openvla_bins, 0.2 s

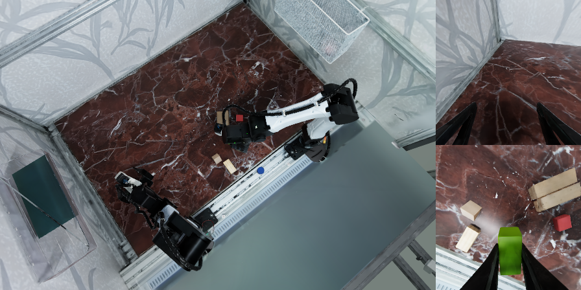R 75 -13 1035, -24 16 96, 35 -90 24, 29. L -357 135 994, -74 -42 53, 59 -78 21, 92. Camera 1064, 0 -26 -96

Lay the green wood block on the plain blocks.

121 111 130 129 126 117 48 128 128 128 128 128 128 255
